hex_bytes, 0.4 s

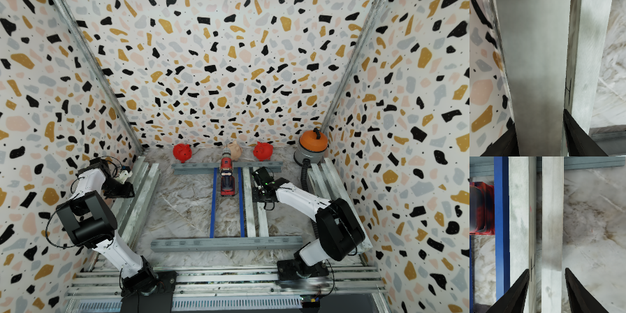R 117 803 459, -10 91 40, 100 9 4, 53. L -518 781 457, 5 98 21, 100 -4 -4, 49. Camera 891, -1 74 67, 100 1 0

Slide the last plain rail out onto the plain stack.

80080080080080080070D7B385468D7A77737E6789
